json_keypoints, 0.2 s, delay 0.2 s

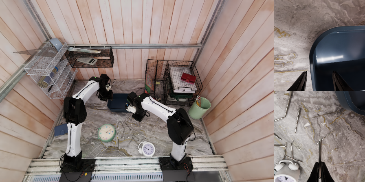R 266 -84 103, 4 3 -100, 83 -56 2, 3. L 449 157 81, 8 -17 -98, -6 -98 17, 45. Camera -119 -63 882, 63 -1 -77, -2 -100 -1
{"right": {"points": [261.6, -87.2, 223.2, 256.9, -77.7, 103.1, 275.8, -90.5, 103.6]}, "left": {"points": [440.2, 177.5, 199.0, 447.5, 124.8, 86.6, 451.1, 188.9, 75.7]}}

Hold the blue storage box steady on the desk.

{"right": {"points": [314.6, -63.2, 241.0, 320.0, -48.7, 121.5, 335.4, -61.4, 122.4]}, "left": {"points": [446.7, 183.2, 170.7, 457.9, 132.2, 58.3, 461.2, 193.5, 48.0]}}
